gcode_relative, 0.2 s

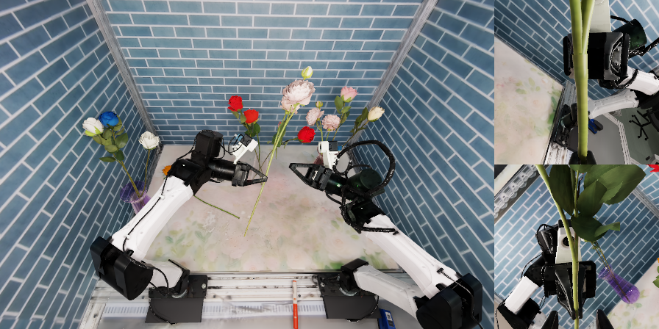R 239 -79 416, 33 92 21, 67 -7 -74, 28. L 217 16 391, -11 -97 -21, -72 -7 69, 4. Camera -145 73 876, 65 -2 -76, -1 -100 1

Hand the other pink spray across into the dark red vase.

T1 G91 G1 X4.8 Y12.5 Z4.0 A-0.1 B-0.1 C-0.1 S27.6
T2 G91 G1 X-0.5 Y-0.2 Z1.1 A-0.2 B-0.2 C-0.2 S0.0
